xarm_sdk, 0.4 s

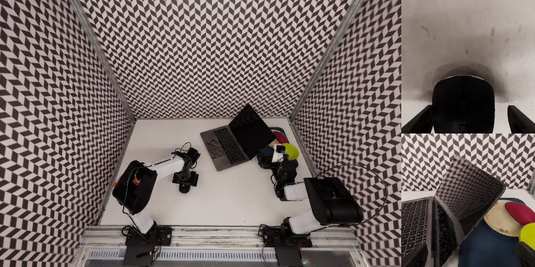R 376 -291 126, 98 5 -17, 4 -100 -4, 92. L 245 150 23, 0 0 -100, -16 -99 -1, 79. Camera -105 48 874, 63 3 -78, 1 -100 -3
right.set_servo_cartesian([375.9, -290.7, 126.3, -167.3, -79.7, -10.2])
right.set_gripper_position(850)
left.set_servo_cartesian([245.4, 150.3, 22.8, -179.7, -0.1, -9.2])
left.set_gripper_position(733)

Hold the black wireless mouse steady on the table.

left.set_servo_cartesian([240.5, 156.1, 16.5, -179.9, 1.0, -9.8])
left.set_gripper_position(728)
